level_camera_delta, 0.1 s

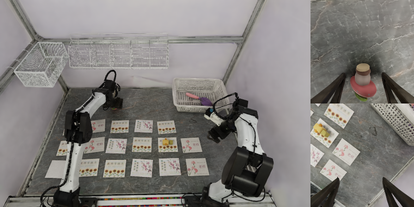R 312 741 413, -23 94 25, 75 1 66, 91. L -262 863 682, 4 91 40, 100 -1 -8, 80. Camera 883, 1 78 63, 100 -1 0

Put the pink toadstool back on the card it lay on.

R500500500500500500501 L499503498500499501499
